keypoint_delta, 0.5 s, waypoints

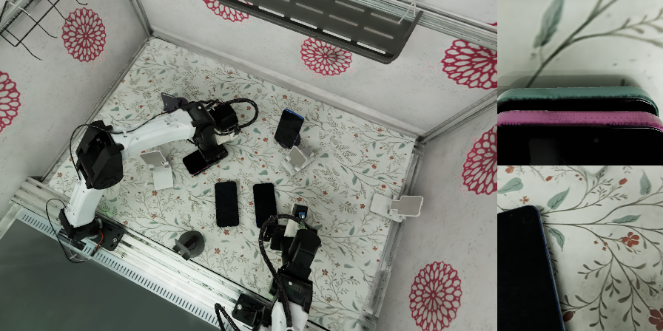R 116 774 68, 4 73 69, 98 10 -16, 92. L -131 829 309, -2 100 -2, 54 0 -84, 72. Camera 853, 0 95 30, 100 0 0

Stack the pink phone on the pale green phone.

R500500500496500501504501499 L500505499491500514509499488
